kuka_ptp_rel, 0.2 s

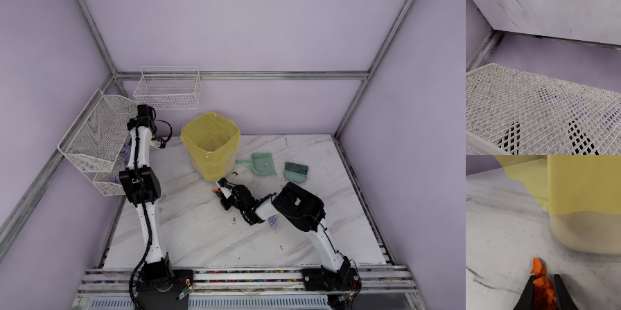R joints 49 131 61 45 0 0, 363 118 16, 60 69 -40, 76 -65 1, 16. L joints 11 141 144 -64 -35 112, 544 507 178, 29 63 -72, -95 13 -28, 46. Camera -127 61 904, 63 -1 -78, -1 -100 0

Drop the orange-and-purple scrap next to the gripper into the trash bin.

R: PTP_REL {A1 -0.68, A2 -5.15, A3 -3.67, A4 -1.57, A5 -0.52, A6 -0.25}
R: GRIP(3.2)
L: GRIP(46.7)
